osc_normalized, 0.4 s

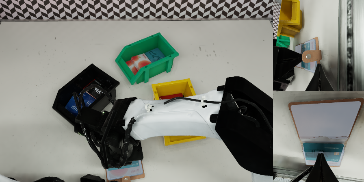R 142 41 21, 7 5 -100, 17 -98 -4, 0. L 79 58 14, 59 -49 -64, -76 -6 -65, 0. Camera -122 -3 715, 58 0 -81, 0 -100 0

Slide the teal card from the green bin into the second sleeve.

[-0.017, -0.004, 0.015, 0.004, 0.021, -0.002, 1.00, 0.000, 0.000, 0.000, 0.000, 0.000, 0.000, 1.00]
